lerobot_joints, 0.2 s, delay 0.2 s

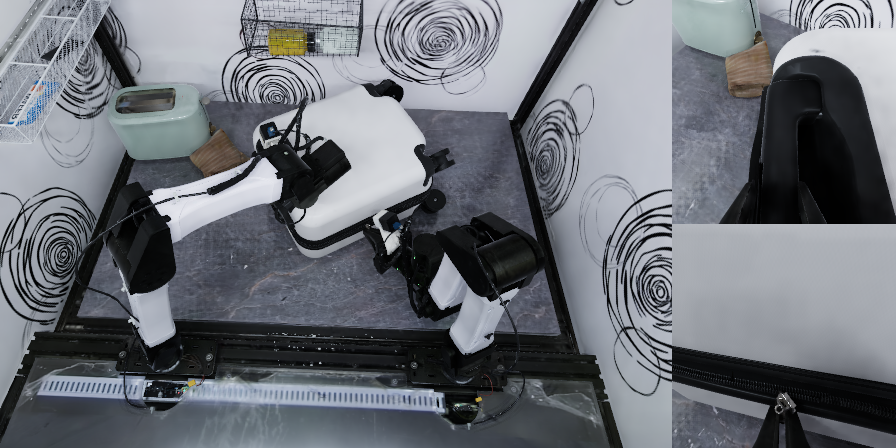R joints 25 102 7 81 -18 -5, 283 -117 85, 71 67 -24, 69 -73 1, 6. L joints -50 107 92 -61 -51 -73, 352 93 209, 69 39 -61, 50 -87 0, 28. Camera -176 -43 894, 51 0 -86, 3 -100 2
{"right_j1.pos": 25.3, "right_j2.pos": 102.1, "right_j3.pos": 6.6, "right_j4.pos": 81.0, "right_j5.pos": -17.7, "right_j6.pos": -5.3, "right_grip.pos": 6, "left_j1.pos": -50.0, "left_j2.pos": 106.9, "left_j3.pos": 91.8, "left_j4.pos": -61.2, "left_j5.pos": -51.4, "left_j6.pos": -72.9, "left_grip.pos": 31}

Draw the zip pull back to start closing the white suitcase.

{"right_j1.pos": 35.0, "right_j2.pos": 104.1, "right_j3.pos": 6.1, "right_j4.pos": 84.3, "right_j5.pos": -3.5, "right_j6.pos": -1.2, "right_grip.pos": 2, "left_j1.pos": -49.7, "left_j2.pos": 106.2, "left_j3.pos": 91.1, "left_j4.pos": -60.1, "left_j5.pos": -50.8, "left_j6.pos": -70.2, "left_grip.pos": 24}
